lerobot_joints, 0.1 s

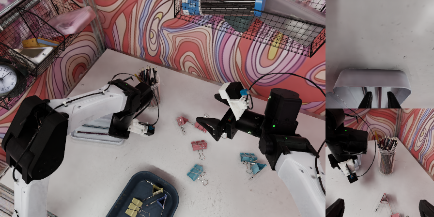R joints 18 120 95 -8 -55 -27, 476 -8 215, 22 92 -32, 97 -24 -2, 93. L joints -13 124 91 -66 -16 58, 366 271 33, -10 30 -95, -94 -33 0, 18. Camera 135 -10 722, 48 21 -85, 40 -92 0
{"right_j1.pos": 18.3, "right_j2.pos": 120.3, "right_j3.pos": 95.0, "right_j4.pos": -8.0, "right_j5.pos": -54.6, "right_j6.pos": -26.7, "right_grip.pos": 100, "left_j1.pos": -12.6, "left_j2.pos": 124.1, "left_j3.pos": 90.8, "left_j4.pos": -66.4, "left_j5.pos": -15.8, "left_j6.pos": 58.1, "left_grip.pos": 19}

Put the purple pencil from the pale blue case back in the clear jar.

{"right_j1.pos": 18.3, "right_j2.pos": 120.3, "right_j3.pos": 95.0, "right_j4.pos": -8.0, "right_j5.pos": -54.6, "right_j6.pos": -26.7, "right_grip.pos": 100, "left_j1.pos": -12.3, "left_j2.pos": 124.2, "left_j3.pos": 89.8, "left_j4.pos": -65.6, "left_j5.pos": -16.1, "left_j6.pos": 58.8, "left_grip.pos": 19}
